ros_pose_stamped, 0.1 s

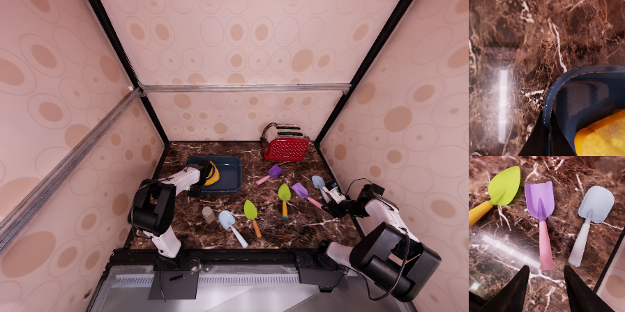R 215 -403 89, 41 19 -89, 45 -89 1, 50. L 308 297 56, 11 43 -89, 99 0 12, 4. Camera -54 64 798, 64 -1 -77, -1 -100 0
right_pose: {position: {x: 0.2150, y: -0.4035, z: 0.0893}, orientation: {x: -0.946, y: -0.227, z: -0.228, w: 0.048}}
right_gripper: {position: 0.0500}
left_pose: {position: {x: 0.3082, y: 0.2970, z: 0.0557}, orientation: {x: -0.677, y: -0.699, z: -0.200, w: 0.115}}
left_gripper: {position: 0.0037}

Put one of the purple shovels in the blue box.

right_pose: {position: {x: 0.2253, y: -0.3987, z: 0.0959}, orientation: {x: -0.935, y: -0.264, z: -0.229, w: 0.067}}
right_gripper: {position: 0.0504}
left_pose: {position: {x: 0.3082, y: 0.2971, z: 0.0559}, orientation: {x: -0.677, y: -0.700, z: -0.200, w: 0.114}}
left_gripper: {position: 0.0000}
